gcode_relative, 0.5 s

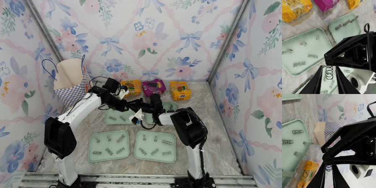R 417 31 164, 30 95 -8, -1 8 100, 16. L 391 50 162, 20 -45 -87, -48 -82 31, 32. Camera -103 -56 878, 64 1 -76, -3 -100 -3

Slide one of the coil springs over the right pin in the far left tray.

T1 G91 G1 X0.3 Y0.1 Z0.0 A15.7 B43.1 C2.3 S0.0
T2 G91 G1 X14.4 Y-0.8 Z24.8 A0.0 B0.0 C0.0 S32.8
